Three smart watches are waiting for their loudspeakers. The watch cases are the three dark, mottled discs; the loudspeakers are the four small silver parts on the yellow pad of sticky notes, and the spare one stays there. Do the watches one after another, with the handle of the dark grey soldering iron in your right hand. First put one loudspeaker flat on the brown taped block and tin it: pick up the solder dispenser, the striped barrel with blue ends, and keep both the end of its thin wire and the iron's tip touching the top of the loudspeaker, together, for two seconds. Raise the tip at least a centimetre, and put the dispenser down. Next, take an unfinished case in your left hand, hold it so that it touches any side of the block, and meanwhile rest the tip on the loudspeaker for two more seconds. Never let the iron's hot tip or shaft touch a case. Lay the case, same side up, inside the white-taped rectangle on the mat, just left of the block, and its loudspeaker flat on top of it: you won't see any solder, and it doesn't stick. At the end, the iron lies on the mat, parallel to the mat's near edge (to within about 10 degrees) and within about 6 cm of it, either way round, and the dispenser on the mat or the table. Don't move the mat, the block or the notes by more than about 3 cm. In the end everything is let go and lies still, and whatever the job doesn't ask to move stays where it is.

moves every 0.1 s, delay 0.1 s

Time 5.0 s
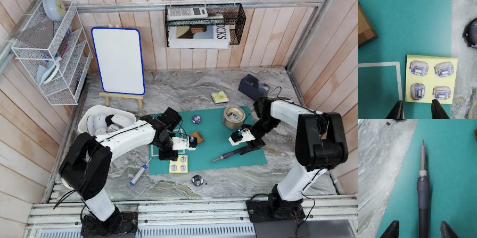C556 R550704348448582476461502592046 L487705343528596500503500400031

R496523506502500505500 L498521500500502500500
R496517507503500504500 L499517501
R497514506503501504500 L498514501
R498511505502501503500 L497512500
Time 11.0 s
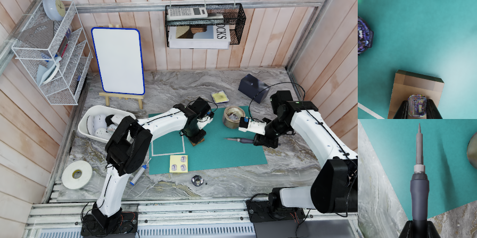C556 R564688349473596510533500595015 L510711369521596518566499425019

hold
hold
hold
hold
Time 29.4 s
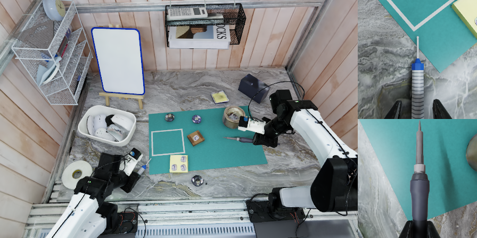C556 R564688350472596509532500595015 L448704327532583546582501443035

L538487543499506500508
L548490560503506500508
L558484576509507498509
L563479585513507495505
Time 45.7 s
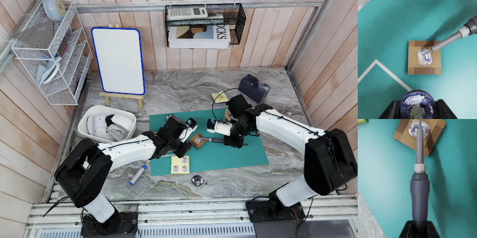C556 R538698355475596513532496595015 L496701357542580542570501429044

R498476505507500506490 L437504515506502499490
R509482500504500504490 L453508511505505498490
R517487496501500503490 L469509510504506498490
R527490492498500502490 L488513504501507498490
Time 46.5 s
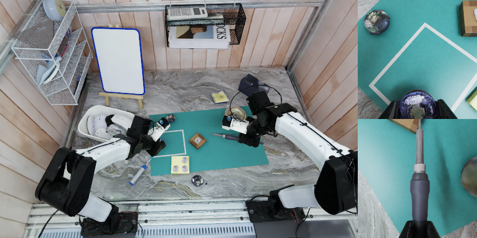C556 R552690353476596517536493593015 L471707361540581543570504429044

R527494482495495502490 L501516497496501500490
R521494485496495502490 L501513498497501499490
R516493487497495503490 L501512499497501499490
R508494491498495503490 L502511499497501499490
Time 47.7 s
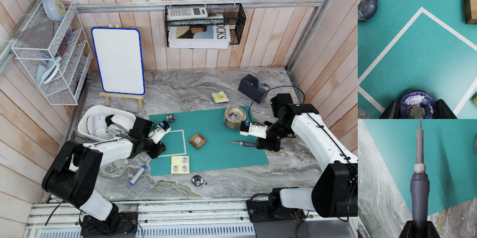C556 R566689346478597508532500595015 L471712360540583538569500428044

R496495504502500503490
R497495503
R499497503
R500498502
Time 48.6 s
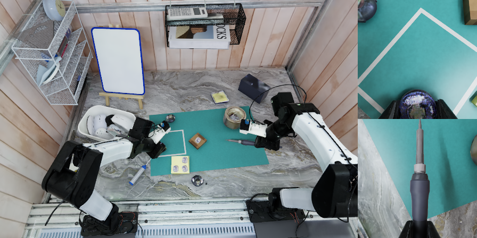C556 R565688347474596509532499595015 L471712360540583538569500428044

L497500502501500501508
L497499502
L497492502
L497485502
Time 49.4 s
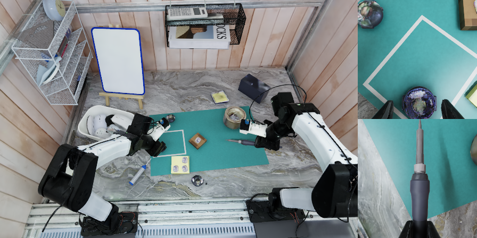C556 R565688347474596509532499595015 L472705362540583539569501428053

L556486503488487510491
L563502503483482513494
L560507505482478514492
L554505505484477514495
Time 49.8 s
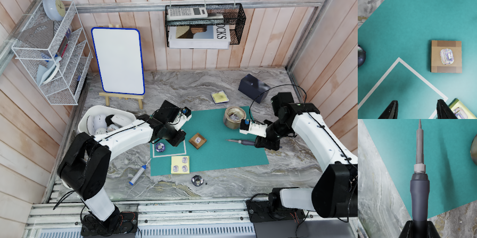C556 R565688347474596509532499595015 L495699365534588533572498430043

L536507503487478513494
L523511501489481512500
L504516496491486510500
L494517495494490509500
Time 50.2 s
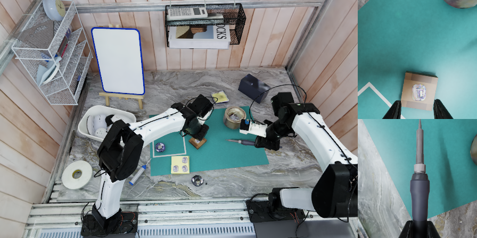C556 R565688347474596509532499595015 L512701368523594526581496442036

L490510495497493507500
L492503498500496505500
L494501499500497505500
L494501499500498504500
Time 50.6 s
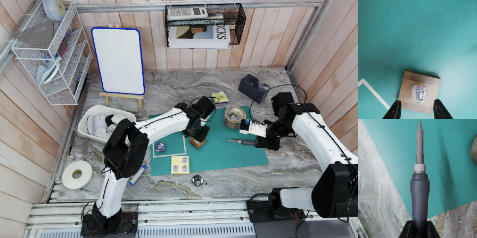C556 R565688347474596509532499595015 L512704368519595523584496446036

L494501499501498504500
L495501499501498504500
L495501498500498504500
L497501498500499503500
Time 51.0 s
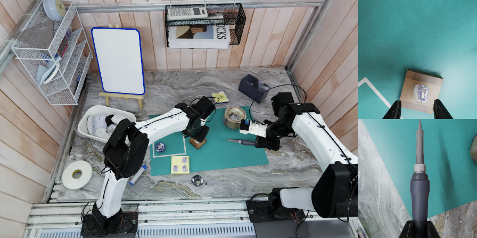C556 R565688347474596509532499595015 L511704368517596524585498447036

hold
hold
hold
L502499501
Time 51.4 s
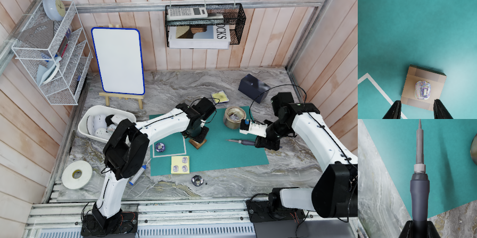C556 R565688347474596509532499595015 L510705367515596524586500448036

L502499501
L502498501
hold
hold
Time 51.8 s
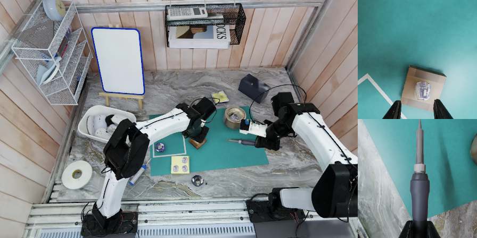C556 R565688347474596509532499595015 L510705367515596524586500448036

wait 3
L502505499500504500500
L504509498500507500500
L505513497500509499500
L506517497500510499500
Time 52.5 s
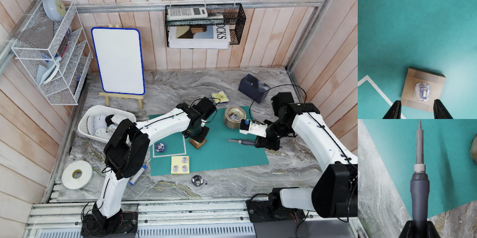C556 R565688347474596509532499595015 L510705367515596524584500446036

L505518496500508499500
L504517497499506499500
L503514497499504498500
L503511497499503498500
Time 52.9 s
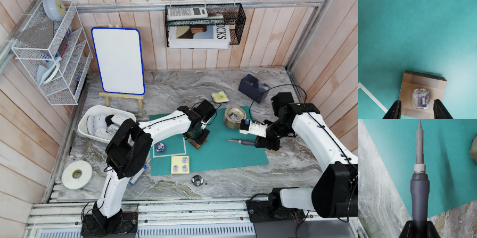C556 R565688347474596509532499595015 L511709367516596524581501442036

L502508497499502498500
L502506498
L501506497
L501506497
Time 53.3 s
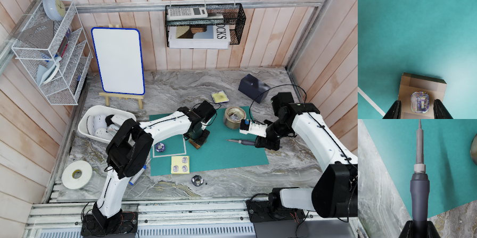C556 R565688347474596509532499595015 L511710367517596524581501441036

L500507497
L500505497
L500503498
hold
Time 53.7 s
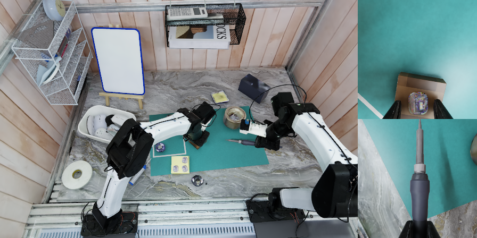C556 R565688347474596509532499595015 L512711366517596523580500440036

hold
hold
hold
hold
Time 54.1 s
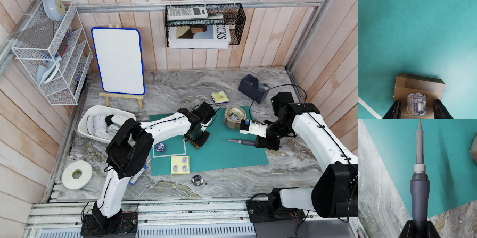C556 R565688347474596509532499595015 L512711366518596523580499440036

L499500501500500500474
L499500500500500500474
L499500500500500500486
L500500500500500500492
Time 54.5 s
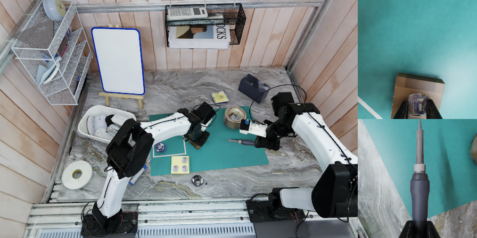C556 R565688347474596509532499595015 L512711366518596523580499440019

L500500500500500500492
L500500500500500500492
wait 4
L499493501
L498486502
L493472501501500501490
L490459500
L473457500504500499490
L458458501507500496490
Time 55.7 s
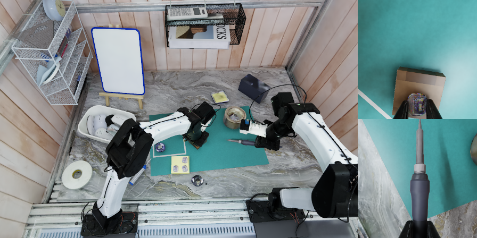C556 R565688347474596509532499595015 L510710365516596521579500439019

L435467499509500495490
L425477501510500494490
L429483503511501494490
L438483505512502493490
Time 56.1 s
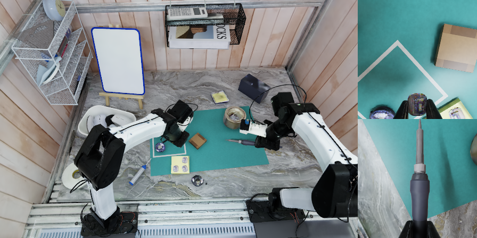C556 R565688347474596509532499595015 L487704362516596524581501441019

L458490506510504495490
L471498504507505496490
L488506503502505498490
L496511500499504500490
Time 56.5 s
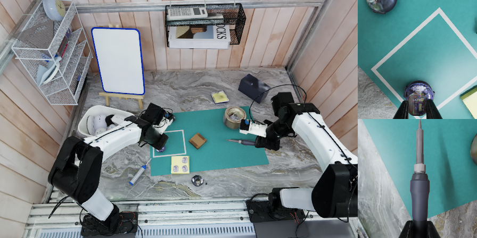C556 R565688347474596509532499595015 L470705361518594528581502441019

L501508502499503500490
L501511501498502500490
L500510500497501500490
L500507500
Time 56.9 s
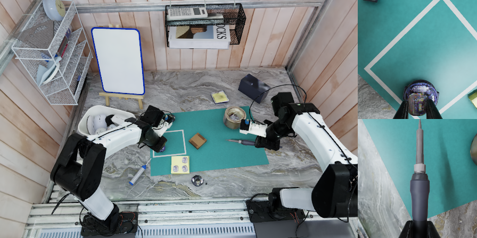C556 R565688347474596509532499595015 L469709360518595525579501439019

L500504501499500500490
L500502502
L500501502
L500500503
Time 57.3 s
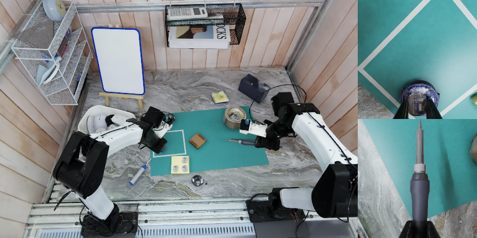C556 R565688347474596509532499595015 L469711359517596523579501439019

L500499503
L500499503
L500498502
L500498502
L500498502
L500498502
L501498502
L501498502
L501498502
L501498502
L501499502
L502491501
L502484501
L506471501
L510460500500501500490
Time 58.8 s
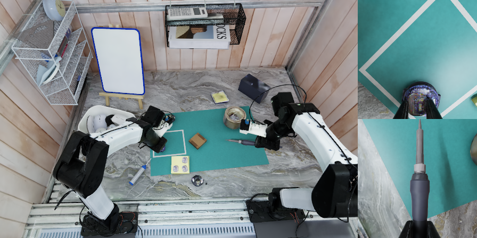C556 R565688347474596509532499595015 L469710360518596523579500439019

L527464501501503499490
L542472501501505499490
L563486500501508499490
L573498503500508499490
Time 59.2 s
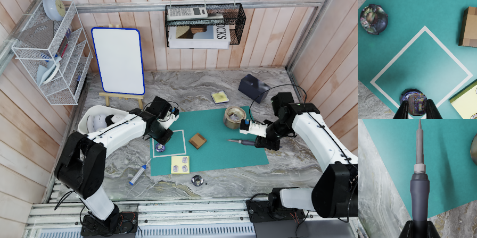C556 R565688347474596509532499595015 L480699364522594527576501435019

L572505505500507500490
L568503507501505499490
L553504506501503500490
L541508505500502501490
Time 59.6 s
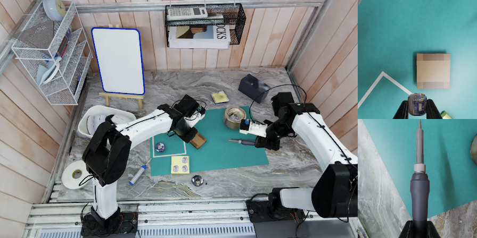C556 R565688347474596509532499595015 L505700367528593524568499426019

L520517500498500504490
L507524496496499506490
L498524494496499507490
L497520495497499506490
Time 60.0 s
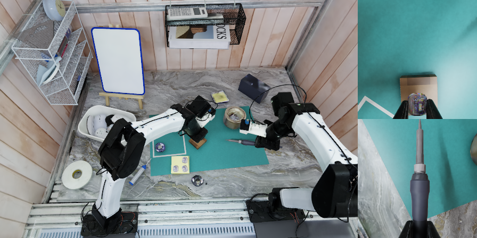C556 R565688347474596509532499595015 L512705368528594522566498425019

L498514495498499505490
L498511496498499505490
L498509496499499505490
L498508496499499504490
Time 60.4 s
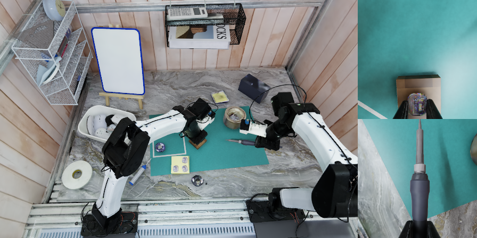C556 R565688347474596509532499595015 L512709367525595519566498425019

L499505496500499504490
L499504496500499503490
L499504496500499503490
L499504496500499503490
L499504496500499503490
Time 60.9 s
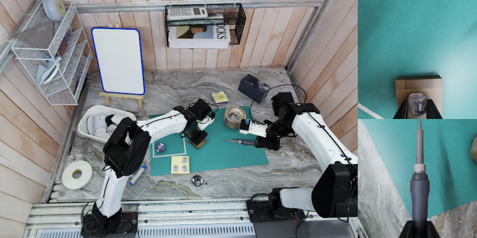C556 R565688347474596509532499595015 L512710367525595519566498425019

L499504496500499503490
L498503497
L497502499
L497501500
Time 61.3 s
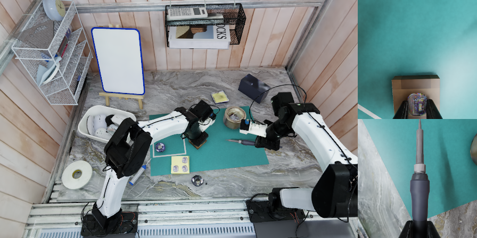C556 R565688347474596509532499595015 L512711366523595519567499425019

hold
hold
hold
hold
L500500501499500500516
